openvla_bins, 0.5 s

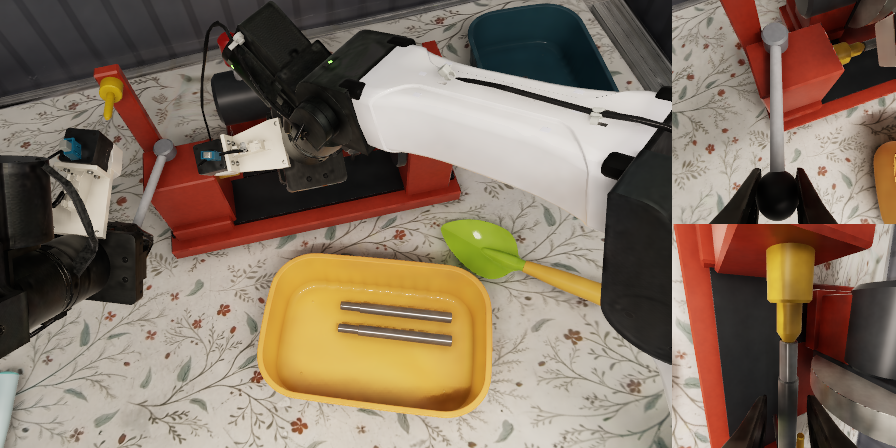R -47 -86 636, -22 4 98, -21 -98 -1, 32. L -214 18 552, 13 -19 97, 99 9 -11, 28. Camera 625, -8 -47 -88

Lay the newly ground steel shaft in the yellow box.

128 128 128 128 128 128 0 128 128 128 128 128 128 59
